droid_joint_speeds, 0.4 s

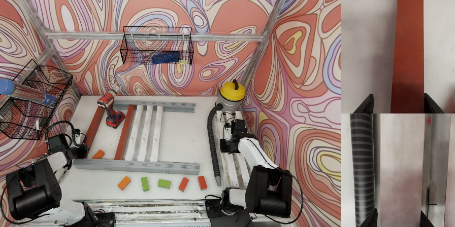R joints -14 74 43 -38 -1 -7, 264 -368 74, 35 -6 -94, -13 -99 1, 45. L joints 22 91 40 -2 13 23, 358 405 44, 62 1 -78, -8 -99 -7, 57. Camera -118 -16 872, 63 -8 -77, -12 -99 1

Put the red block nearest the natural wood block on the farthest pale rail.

[0.32, -0.47, 0.22, -0.71, 0.12, 0.27, 0.38, -0.19, -0.36, 0.00, -0.44, -0.32, -0.08, 0.45]
